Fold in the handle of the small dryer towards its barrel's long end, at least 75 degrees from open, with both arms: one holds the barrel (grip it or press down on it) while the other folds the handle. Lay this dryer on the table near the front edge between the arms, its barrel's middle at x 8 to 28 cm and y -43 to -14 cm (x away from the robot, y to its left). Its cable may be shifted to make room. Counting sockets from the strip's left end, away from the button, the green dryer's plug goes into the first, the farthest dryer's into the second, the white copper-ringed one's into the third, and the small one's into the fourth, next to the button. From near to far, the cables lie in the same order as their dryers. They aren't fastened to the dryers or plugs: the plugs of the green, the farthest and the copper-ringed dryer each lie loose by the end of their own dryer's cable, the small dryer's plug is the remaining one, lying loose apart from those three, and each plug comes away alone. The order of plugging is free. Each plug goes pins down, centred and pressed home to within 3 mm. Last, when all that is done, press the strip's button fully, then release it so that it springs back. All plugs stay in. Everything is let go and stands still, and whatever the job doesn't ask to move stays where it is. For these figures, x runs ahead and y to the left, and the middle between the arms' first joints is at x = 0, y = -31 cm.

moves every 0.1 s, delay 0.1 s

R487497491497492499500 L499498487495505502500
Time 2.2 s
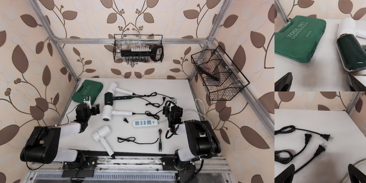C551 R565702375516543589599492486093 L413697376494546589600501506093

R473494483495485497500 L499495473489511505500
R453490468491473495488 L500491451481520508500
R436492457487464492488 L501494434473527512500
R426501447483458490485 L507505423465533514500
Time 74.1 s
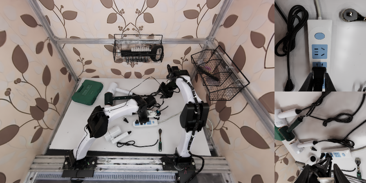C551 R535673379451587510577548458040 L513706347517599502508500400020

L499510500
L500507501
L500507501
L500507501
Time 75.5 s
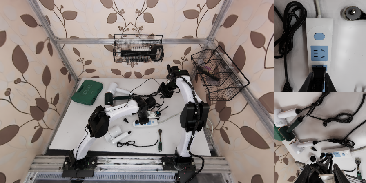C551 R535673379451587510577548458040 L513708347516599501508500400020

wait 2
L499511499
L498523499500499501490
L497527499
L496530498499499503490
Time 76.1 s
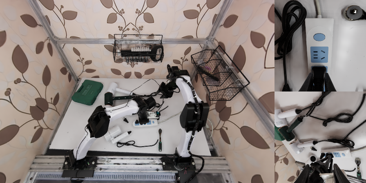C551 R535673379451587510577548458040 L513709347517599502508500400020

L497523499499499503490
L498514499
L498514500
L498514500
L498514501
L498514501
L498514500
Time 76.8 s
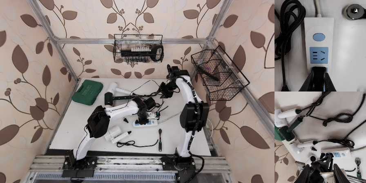C551 R535673379451587510577548458040 L513710346517598502509501400020

L497514500
L497514500
L497514500
L497514499
L497514499
L497514500
L497514500
L497514500
L499507500499500501490
L500501500500500500490
L500500500500500500516
L500500499500500500516
L500488500500500500513
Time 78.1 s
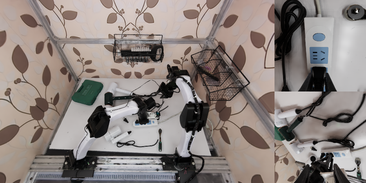C551 R535673379451587510577548458040 L513711347517599502509501400027

L500473500
L501457500
L501447500500498498500
L492455499500486498500
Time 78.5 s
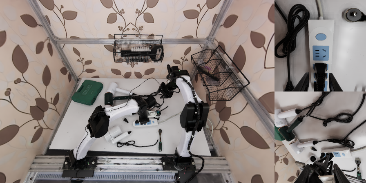C551 R535673379451587510577548458040 L514705348517598503509502400034

L483468497499474498500
L474479497498462498500
L473477501500455495500
L476475507504451491500
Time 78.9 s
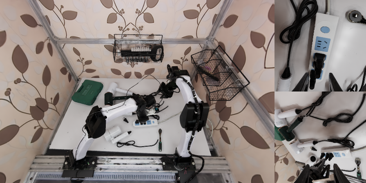C551 R535673379451587510577548458040 L509702346513599504531499405034

L478477511506449489500
L478481515506448489500
L478483517506447489500
L477485517507447489500
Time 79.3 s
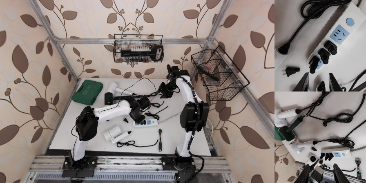C551 R535673379451587510577548458040 L500701346511599512571500429034

L475486516507446490500
L475485515507446490500
L474485515507446490500
L472487515507446490500
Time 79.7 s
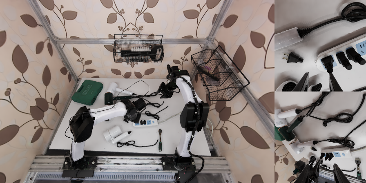C551 R535673379451587510577548458040 L492704348506598520596500472034

L471488514507446491500
L471490513507446491500
L471491512507447492500
L471494511507448492500
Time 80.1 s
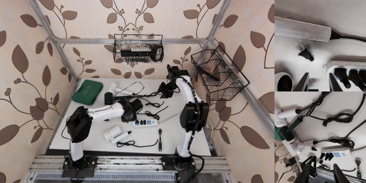C551 R535673379451587510577548458040 L484706350499597524598496522034

L471495510507448493500
L476498508506456493500
L482500507506463494500
L488497505505476496500
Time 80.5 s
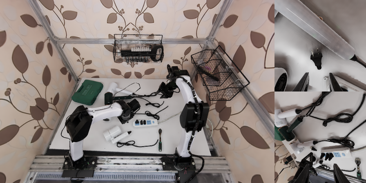C551 R535673379451587510577548458040 L478709352492597525578491562034

L493494505504486498500
L494492504504492499500
L494492504503495500500
L494492503503497500500
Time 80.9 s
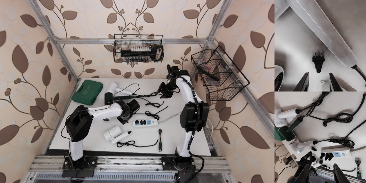C551 R535673379451587510577548458040 L477710352491596526567487573034

L494493503502498501500
L494493502
L495493501
L497493500
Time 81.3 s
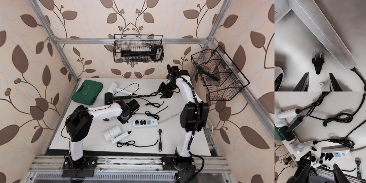C551 R535673379451587510577548458040 L476710353490596527566486574034

L498494499
L499496499
L499498499
hold
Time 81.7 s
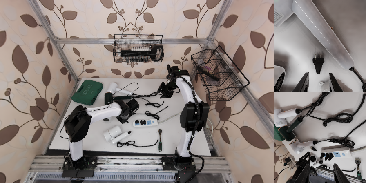C551 R535673379451587510577548458040 L475708353490596528566486574034

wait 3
L500509502
L499517503
L500517504
L502519506
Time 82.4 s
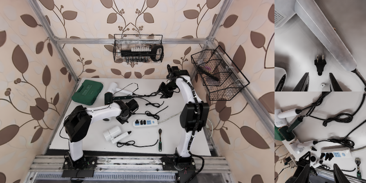C551 R535673379451587510577548458040 L474710353489596527565487575034

L504520507
L503521505
L502523504
L502522504
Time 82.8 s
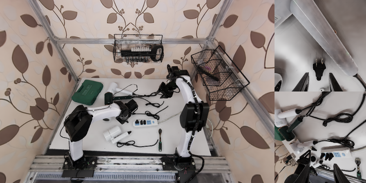C551 R535673379451587510577548458040 L474712354490595528565485575034

L502521504
L501521503
L501521503
L502522503
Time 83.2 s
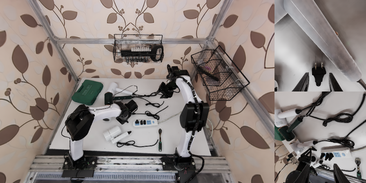C551 R535673379451587510577548458040 L474715355490595528565484575034

L502519502
L502516501
L502514500
L502513500
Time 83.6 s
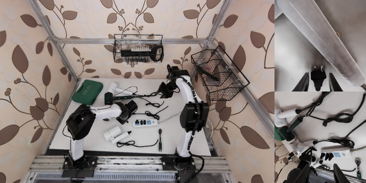C551 R535673379451587510577548458040 L474717356490595529565484575034

L501513500
L501511499
L501507499
L501503499
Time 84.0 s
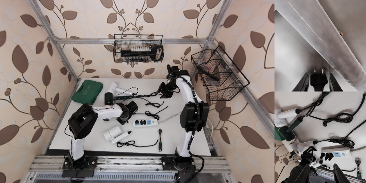C551 R535673379451587510577548458040 L474719356489595528566486574034

hold
hold
hold
R496500495505496497500 L501500499500499500485
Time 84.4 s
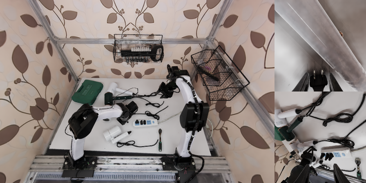C551 R535673379451587510577548458040 L474720356489595528566486574034

R491500491511492493500 L501500499500499500485
R485498483520487487500 L501500499500499500491
R478488481530482483500 L500500499499499500491
R476482482537480481500 L501491496500500500491
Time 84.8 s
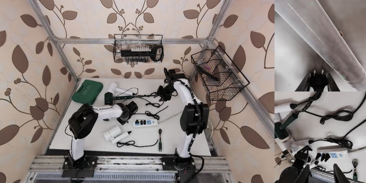C551 R532677374456589510583545467040 L474720356489595528566486574028

R478483487541480480500 L502481493
R480488491541480479500 L503472491
R480490493541481478500 L503463490
R478489495542481479496 L510457496501502491490
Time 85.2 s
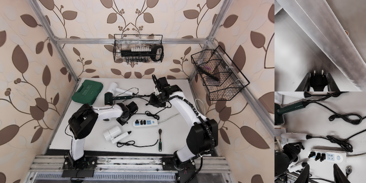C551 R522676362466590529594534504040 L473719354487596526566489574028

R478487495543482480500 L514455500501504484490
R478485495544483481500 L520453503500509475490
R477482495544483481500 L525451504499513468490
R475481494544483482500 L529450505499517463490
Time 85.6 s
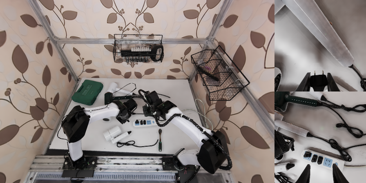C551 R513679353473582551592507538037 L477708353502597525567480572028

R474480494544484483500 L535447504499520459490
R474480492544485484500 L539445504500521457490
R474479491543485485500 L540444502500522456490
R477476494539488489495 L537448501501520461490
